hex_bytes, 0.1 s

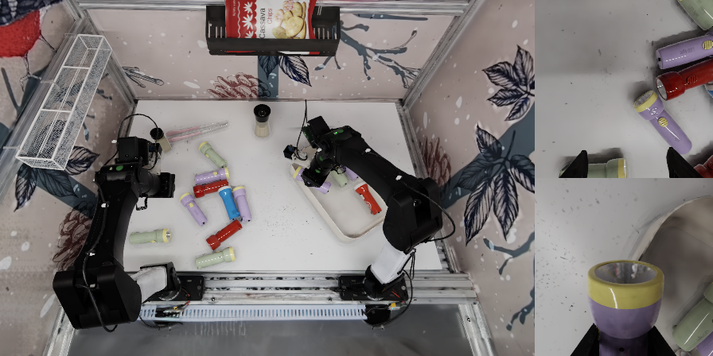R 157 796 408, -13 99 6, 52 2 85, 37. L -298 759 356, 1 94 33, 100 -1 0, 61. Camera 911, 2 89 46, 100 -2 0

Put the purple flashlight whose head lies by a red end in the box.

8018F78D37D1842921D56800800800800800800573
